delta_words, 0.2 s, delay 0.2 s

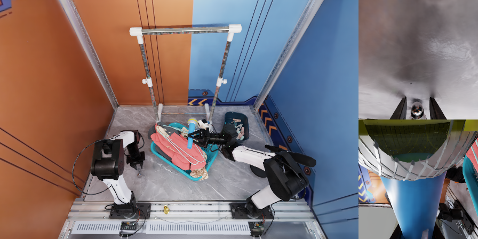R 54 623 408, -100 -2 5, -2 100 1, 28. L -246 863 352, 6 95 -31, 96 2 26, 30. Camera 878, 0 76 64, 100 0 0

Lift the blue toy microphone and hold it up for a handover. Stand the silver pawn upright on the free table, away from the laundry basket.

R right 0 close 28 L right 5 up 1 near 11 tipnear 3 tipright 2 open 1
